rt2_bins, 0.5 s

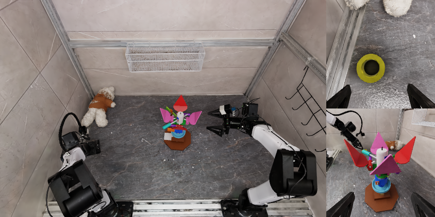R 347 -171 237, 25 95 -17, 97 -25 1, 86. L 293 460 73, 57 9 -82, 20 -98 3, 84. Camera -122 67 897, 64 -1 -77, -1 -100 0

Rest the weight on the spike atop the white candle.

0 128 128 128 128 128 128 22 132 134 117 129 129 131 25
